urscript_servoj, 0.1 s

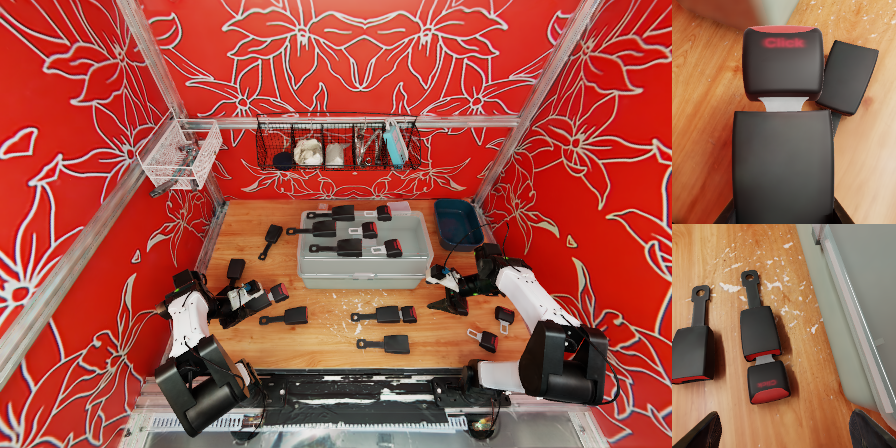R joints -8 78 51 -62 -46 -88, 233 -217 136, 13 71 -69, 98 -17 1, 74. L joints 35 69 43 -60 39 100, 212 324 107, 39 -49 -78, -88 -45 -15, 48. Camera -129 66 887, 65 0 -76, 0 -100 0
servoj([-0.1406, 1.3528, 0.8942, -1.0795, -0.8074, -1.5351]) # right
rq_move(63) # right
servoj([0.6087, 1.2080, 0.7498, -1.0496, 0.6733, 1.7457]) # left
rq_move(130) # left

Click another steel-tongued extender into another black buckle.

servoj([-0.2573, 1.4314, 0.9191, -1.1713, -0.6891, -1.7011]) # right
rq_move(62) # right
servoj([0.5509, 1.2662, 0.7255, -0.8069, 0.7066, 1.3868]) # left
rq_move(244) # left
